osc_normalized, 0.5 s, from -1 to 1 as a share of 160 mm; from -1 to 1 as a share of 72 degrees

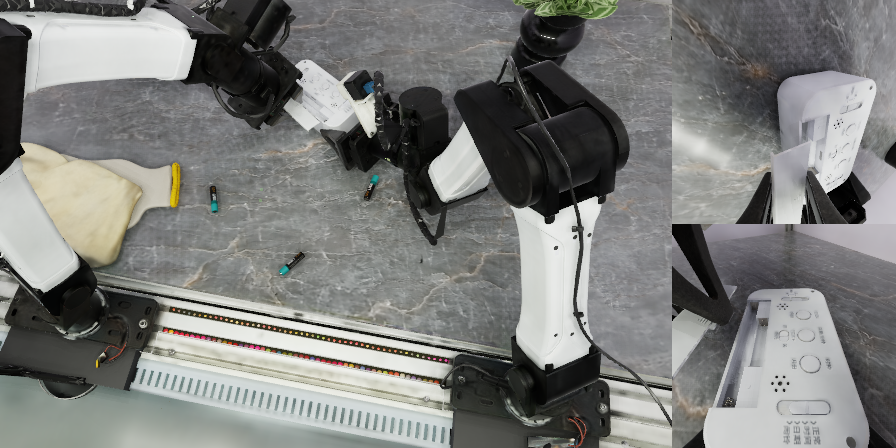R 377 7 17, 51 78 -36, 84 -54 1, 74. L 358 86 63, 36 -29 -88, 71 -53 47, 21. Camera -104 -73 710, 39 8 -92, 18 -98 -1

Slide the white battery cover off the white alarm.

[0.000, 0.000, 0.000, 0.000, 0.000, 0.000, 0.26, 0.002, 0.002, 0.005, 0.000, 0.000, 0.000, 0.67]
